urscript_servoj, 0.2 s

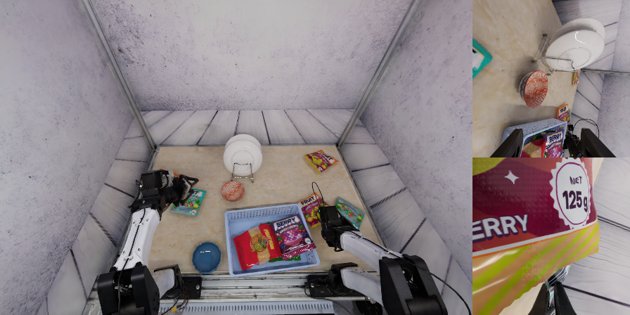R joints 6 66 17 -15 49 -37, 207 -413 45, 35 -73 -59, 33 -49 80, 4. L joints 10 67 49 -25 44 -51, 326 245 206, 63 -60 -50, 28 -42 86, 55. Camera -125 68 900, 66 0 -75, -1 -100 -1
servoj([0.1020, 1.1506, 0.2883, -0.2638, 0.8587, -0.6478]) # right
rq_move(244) # right
servoj([0.1692, 1.1735, 0.8524, -0.4405, 0.7635, -0.8816]) # left
rq_move(93) # left

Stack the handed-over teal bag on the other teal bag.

servoj([-0.0914, 1.1227, 0.3079, -0.1093, 0.7430, -0.8652]) # right
rq_move(255) # right
servoj([0.0016, 1.3256, 1.1557, -0.8151, 0.8742, -0.6353]) # left
rq_move(90) # left
